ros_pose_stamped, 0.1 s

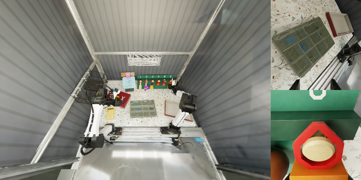R 525 -415 137, 90 0 -44, 0 -100 0, 55. L 195 178 278, 27 -77 -58, -51 -63 59, 40. Camera -147 49 897, 61 1 -79, -1 -100 -2
right_pose: {position: {x: 0.5255, y: -0.4154, z: 0.1374}, orientation: {x: 0.848, y: 0.001, z: 0.530, w: 0.002}}
right_gripper: {position: 0.0553}
left_pose: {position: {x: 0.1952, y: 0.1783, z: 0.2782}, orientation: {x: 0.869, y: -0.188, z: 0.239, w: 0.390}}
left_gripper: {position: 0.0402}

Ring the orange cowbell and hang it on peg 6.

right_pose: {position: {x: 0.5318, y: -0.4146, z: 0.1335}, orientation: {x: 0.835, y: 0.002, z: 0.550, w: -0.004}}
right_gripper: {position: 0.0141}
left_pose: {position: {x: 0.1953, y: 0.1785, z: 0.2779}, orientation: {x: 0.870, y: -0.187, z: 0.239, w: 0.389}}
left_gripper: {position: 0.0400}
